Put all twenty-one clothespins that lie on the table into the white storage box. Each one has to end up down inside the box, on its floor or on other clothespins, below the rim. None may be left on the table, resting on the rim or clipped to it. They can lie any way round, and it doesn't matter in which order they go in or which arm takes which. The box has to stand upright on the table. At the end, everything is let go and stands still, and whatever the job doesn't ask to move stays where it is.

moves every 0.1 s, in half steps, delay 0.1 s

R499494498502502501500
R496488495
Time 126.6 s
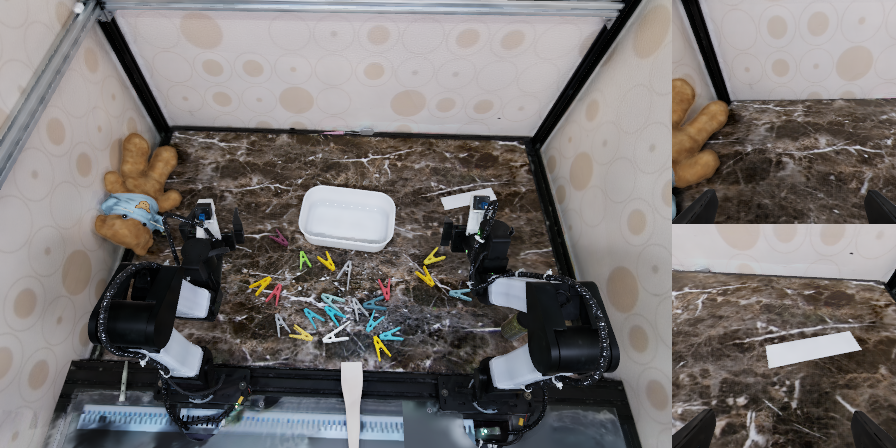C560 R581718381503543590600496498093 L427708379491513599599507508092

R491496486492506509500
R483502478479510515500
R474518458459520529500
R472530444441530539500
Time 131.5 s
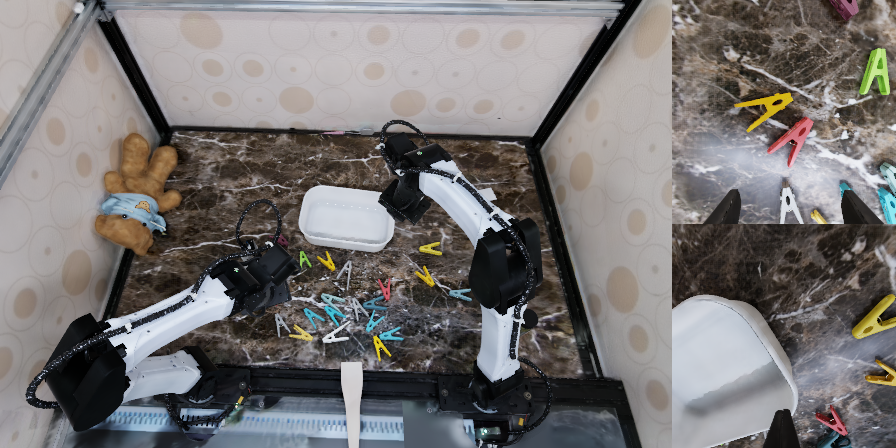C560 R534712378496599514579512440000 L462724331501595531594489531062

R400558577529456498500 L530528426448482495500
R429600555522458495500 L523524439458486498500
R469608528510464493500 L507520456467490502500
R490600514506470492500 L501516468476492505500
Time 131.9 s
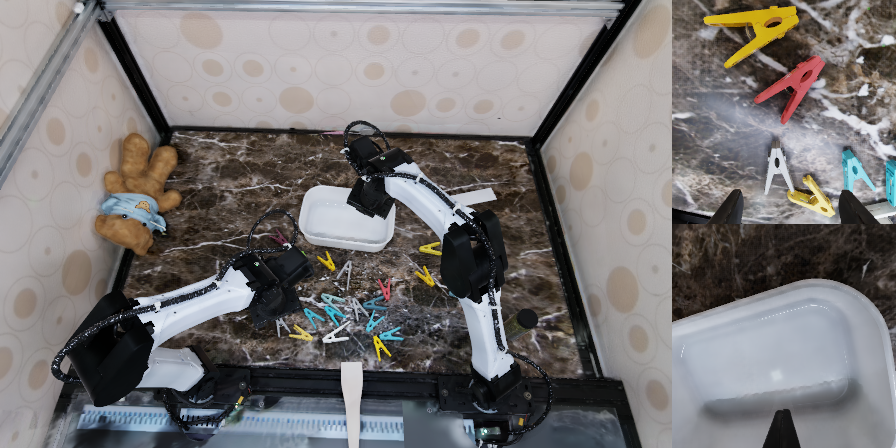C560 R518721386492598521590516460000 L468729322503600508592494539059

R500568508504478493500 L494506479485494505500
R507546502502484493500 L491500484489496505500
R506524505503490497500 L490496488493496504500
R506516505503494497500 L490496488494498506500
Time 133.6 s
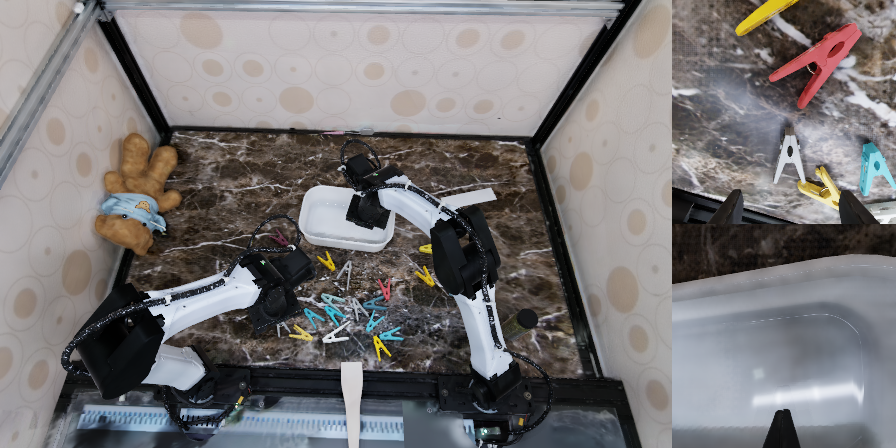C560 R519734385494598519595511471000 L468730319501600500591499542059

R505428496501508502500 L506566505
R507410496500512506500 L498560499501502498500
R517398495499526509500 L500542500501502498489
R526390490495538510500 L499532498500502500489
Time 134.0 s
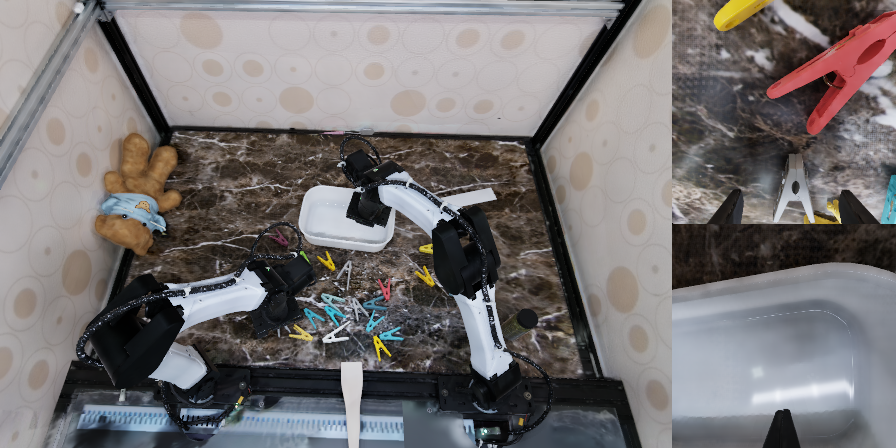C560 R519730385496598518595510469000 L467739318500600499591501542057

R531382491494548514500 L496524495498502501460
R530380489495552516500 L492518494498502501460
R540400473492552515514 L493482498500502500468
R547422461490552514505 L497448503503502497483
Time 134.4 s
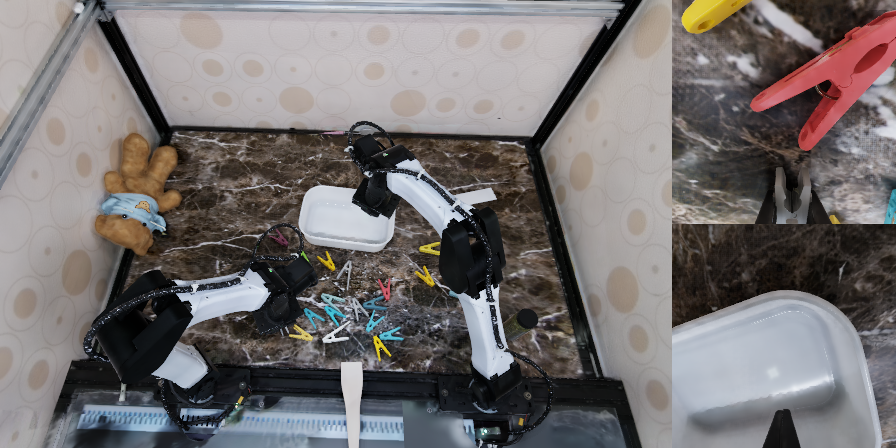C560 R524718386496599516585512448003 L468741319500600499591500542016

R553438463492554515507 L493416512504504499484
R556450470495554516500 L492394523506504500484
R556460479498554515514 L497400551506510505490
R554464484501554516510 L497412572503516510490
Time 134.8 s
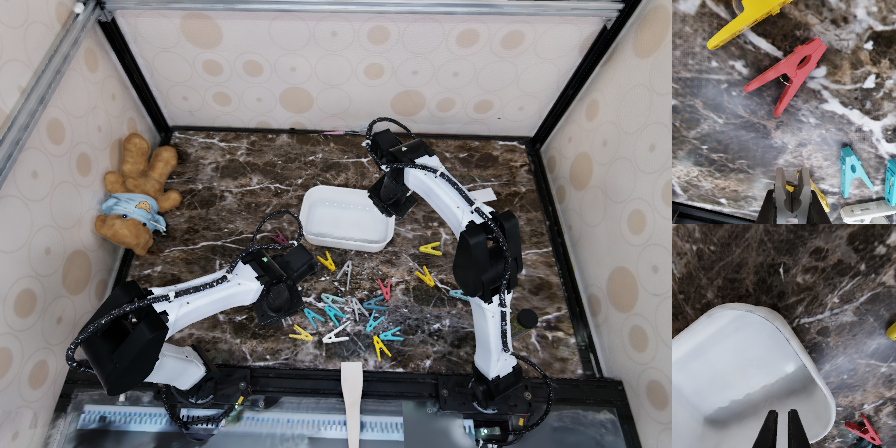C560 R534715382497599512569511428014 L471726324504600504591494541016

R553470482500554515516 L512424601507522510490
R553474482500554515511 L521434617511526507490
R553478482502554512515 L529446627514528506490
R555484481502554512510 L530452633516528504490
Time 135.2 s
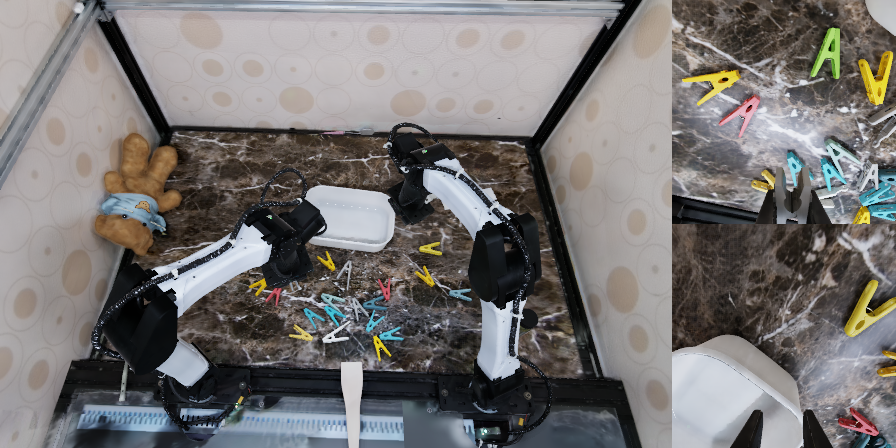C560 R544716379498600509548509413033 L477713343505599509594492534016

R555488481501554510514 L532462639516528505490
R555490481501554510509 L533468641516528505490
R551498482500552508514 L540480645520528502490
R549508481500552506510 L548488649521530502490
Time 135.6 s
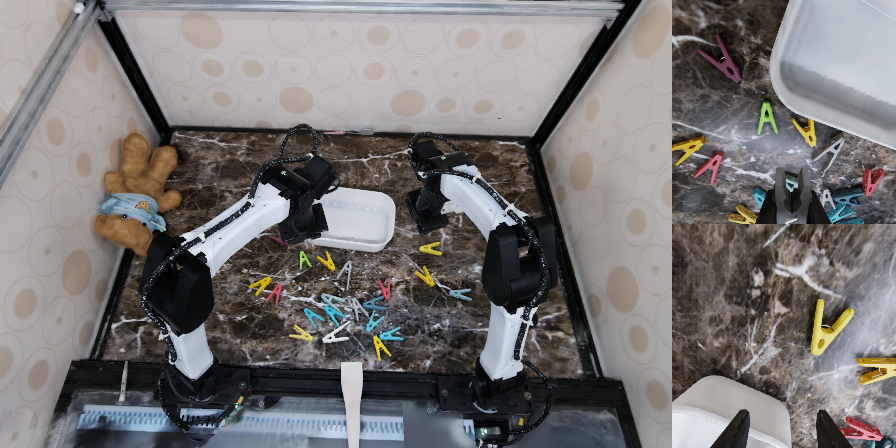C560 R553720376499600507527507404049 L485707364507598516596489524016

R538516482497548505507 L558512656529528498490
R531522484497546505500 L568532667534528494490
R517522488497538503500 L549582625526526496490
R507526488497532503500 L534616590519524500490
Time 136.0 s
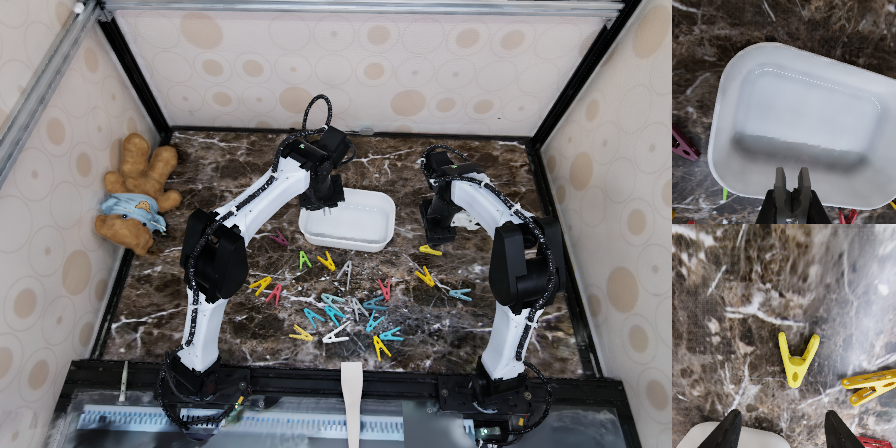C560 R560726372500600502506502400058 L495710386512596526598485510016

R497518490497524503500 L513616544509520503490
R496516489494518502500 L508606525506518505490
R495508491494512502500 L500574513504514505490
R497502490494508502500 L495552504501510504490
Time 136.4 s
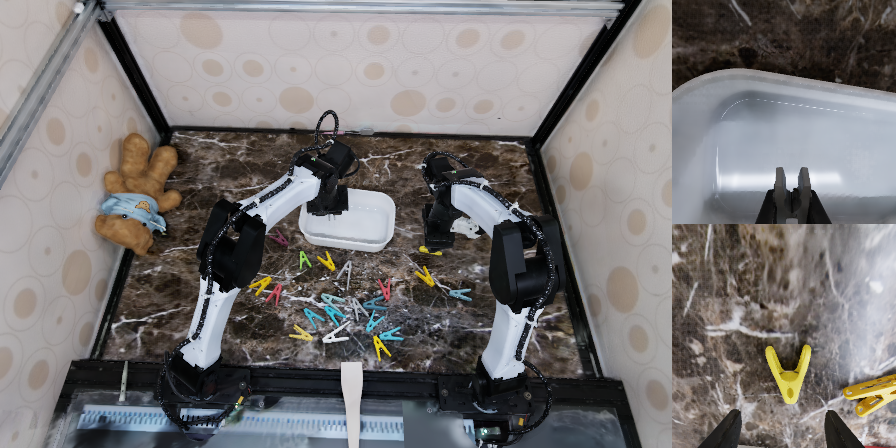C560 R561730372500600501495501400058 L497729391511596524599488501016

R497498490496506501500 L495530506502506501490
R497496490496504501500 L496522507
R498496492496504501500 L497516509
R500496492496504501500 L497514509
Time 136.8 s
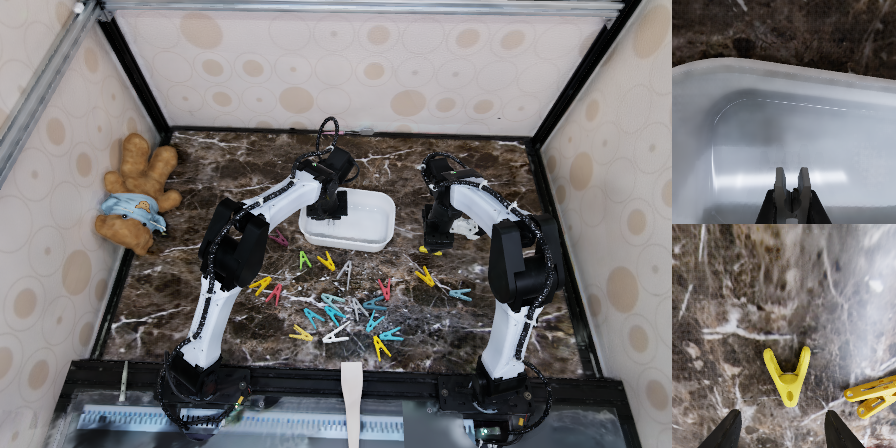C560 R561731371501600501494501400058 L497731390511597524599489500016

R498496492 L497514509
R498496492 L497512509
R498496492 L496510507
R499496496 L496508507
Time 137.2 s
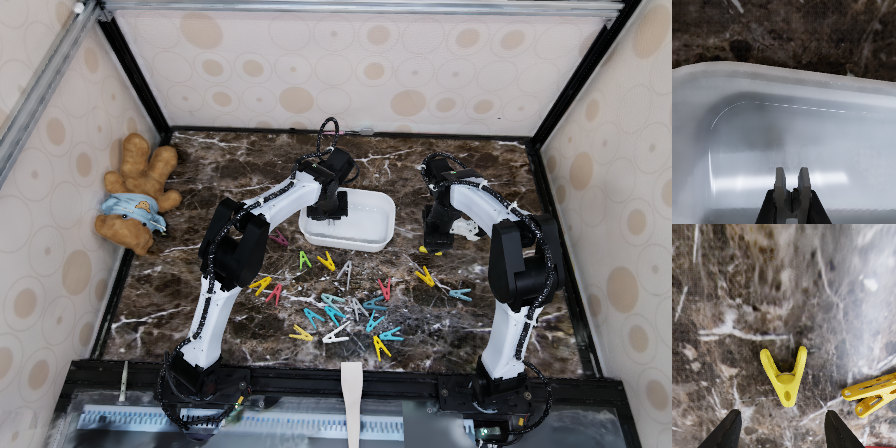C560 R561731371500600499493499400058 L497732391511596525599489498016

R499496498 L495506506
R499496502 L497504503
R499496502
R499496504
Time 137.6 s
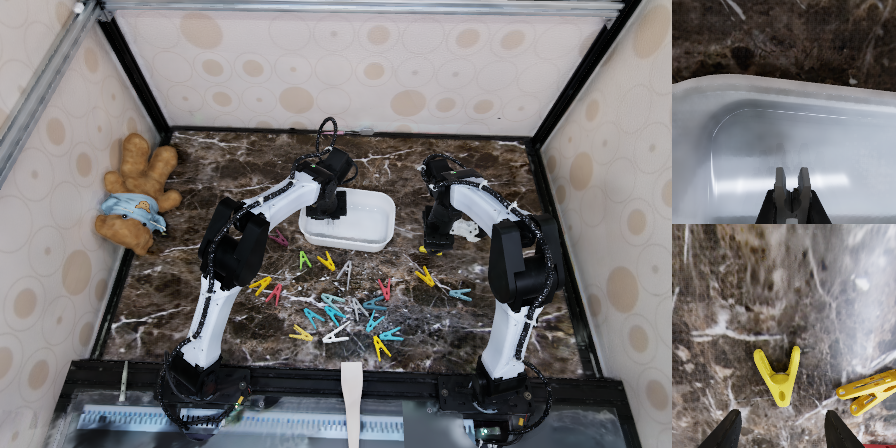C560 R561731370500600498493498400058 L497733392511596525599489498016

R499496504
R499496504
R499496504
hold
hold
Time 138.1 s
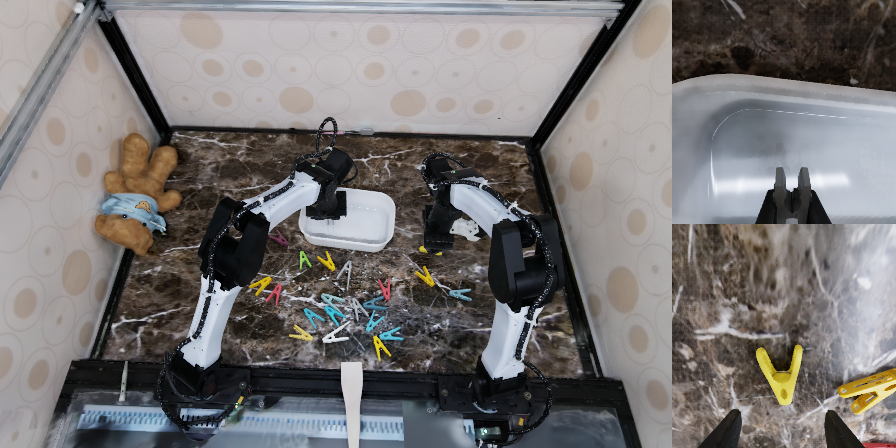C560 R561730371500600499493499400058 L496733392511596525599489498016

hold
hold
R500526506505508503500 L499500498499500502520
R498552513507514504500 L499500498499500502520
R499564509505512503500 L499462498502500499516
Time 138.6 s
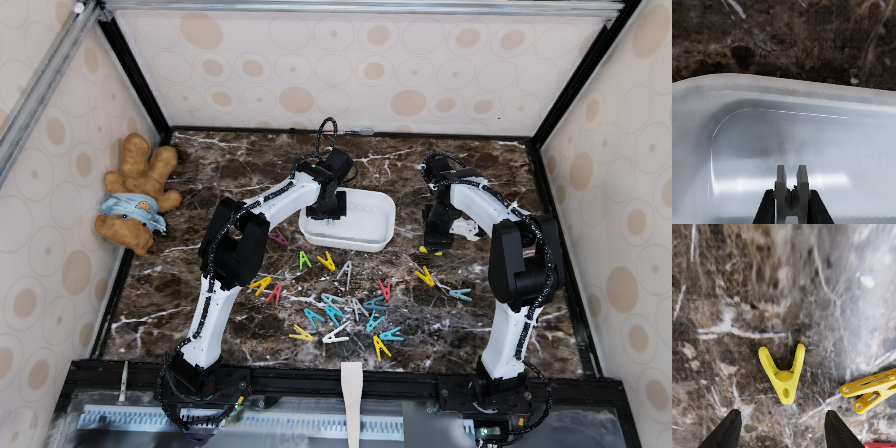C560 R561731371500600500492500400058 L496733391511596525599489498027

R498566501500506500500 L502420499505500496500
R499558498498504501491 L500398494505502496500
R502552493496502499491 L498380492505504496500
R502538493496502499460 L483382465501510498500
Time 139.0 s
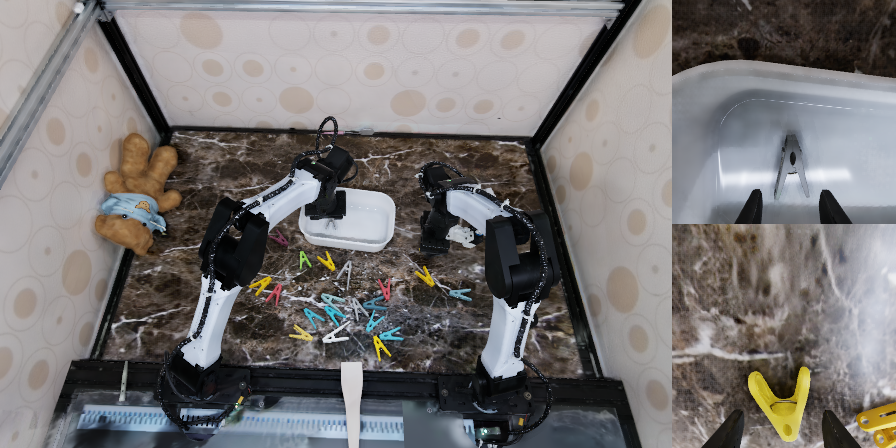C560 R561739371499600499488499401049 L496729390509597522600491498035

R501530491496502499460 L471390440496514501500
R502478493502500499468 L461410420496518501500
R502436493504500501480 L455432409494520500500
R491408486502486499481 L456456411498522499500
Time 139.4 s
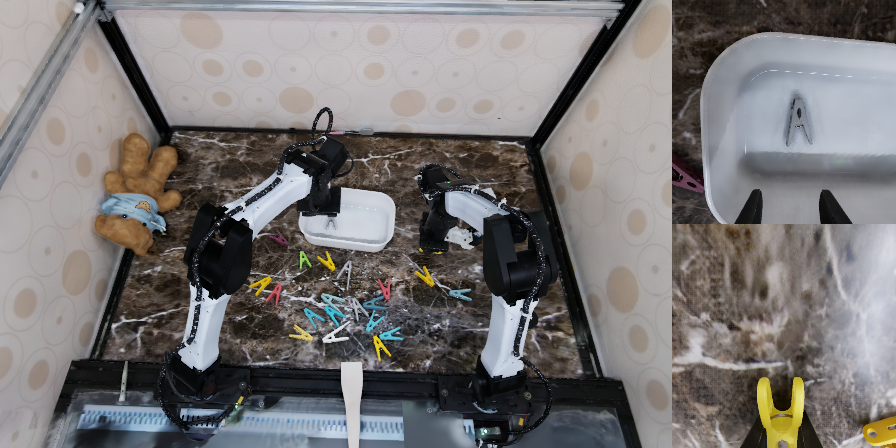C560 R561740371500600498488498401020 L491719383508598520600493493035

R479382486504476501481 L464468423503522495500
R459370496508454500490 L462478424503522495500
R443374497508436498490 L463482426503522495500
R421406514508418493490 L462488424501522496500
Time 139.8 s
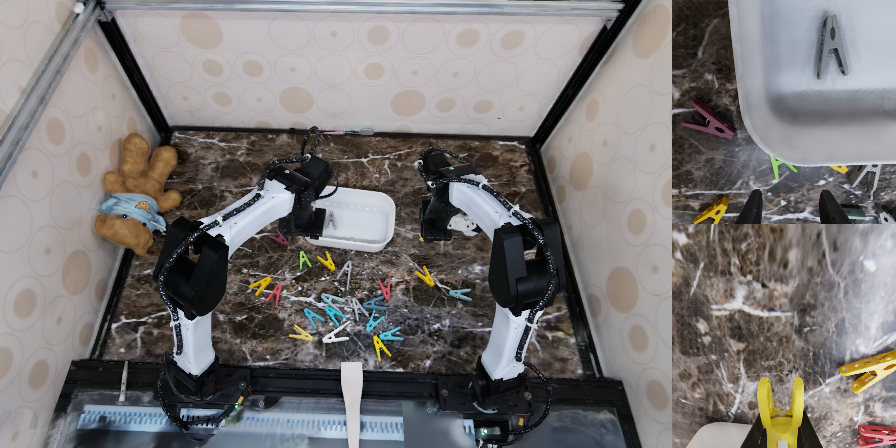C560 R555721372498600504504504400020 L480719365506599513598497483035

R410438526509408489490 L459492422499522498500
R395466540515402487490 L457502421498522499505
R386490550518402484490 L456510419496522499505
R376514565527402485490 L458514423496520499500
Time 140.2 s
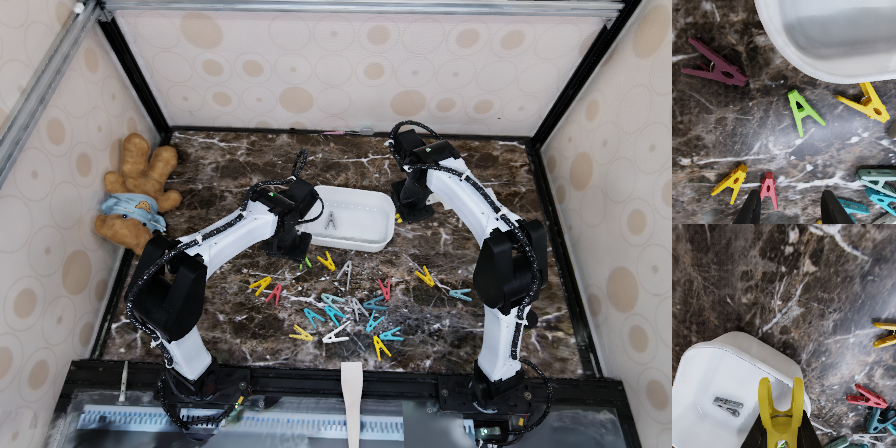C560 R536710379496599513549513414020 L471723351503600507596499473039

R368522582538402488490 L462518430496518499500
R401570566532408488490 L472516448498514499500
R434608552524414484490 L478518461497512497500
R473616529514430483490 L489512478499510496500
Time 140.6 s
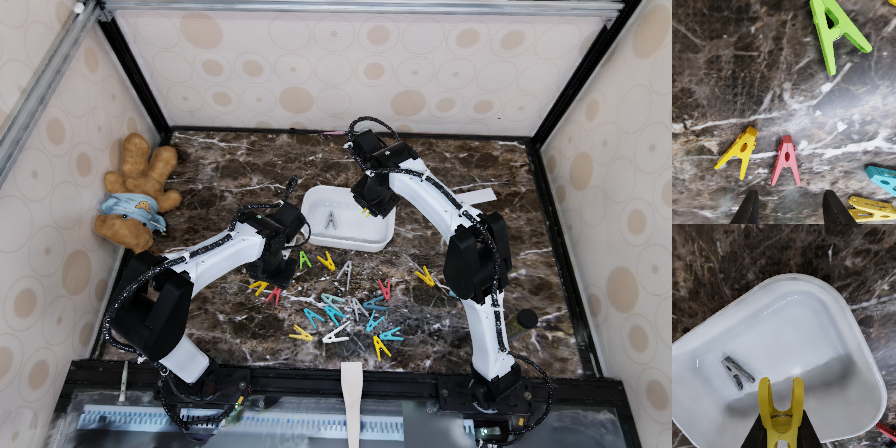C560 R519716385492598520580518442020 L464728340499600501594501467039

R493608519509442483490 L494510487501506496500
R502576512507460488490 L503498497503504495500
R504550507503472491490 L504492499503502495500
R503530510505484494490 L507488502505502494500
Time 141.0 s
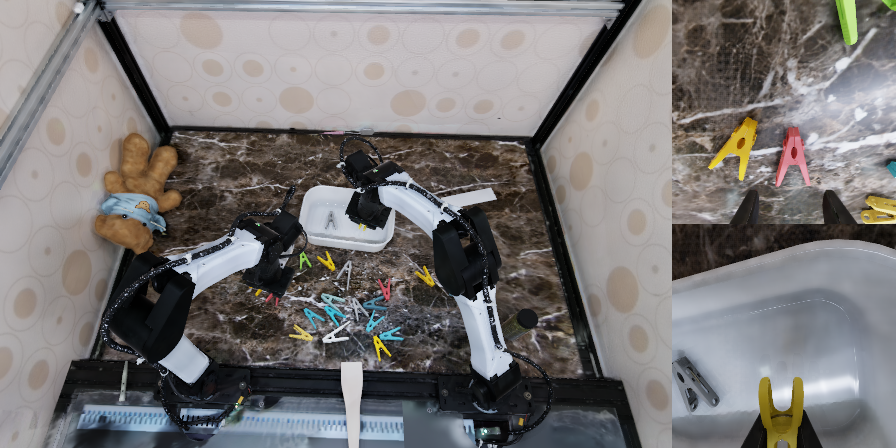C560 R518731384494598517593512465019 L462732337497600498593502464039

R503522510505490496490 L506488500505500494500
R503520510505494496490 L506488500503500495500
R503520510503496497490 L506488500503500495500
R503518510 L504488501503500495500
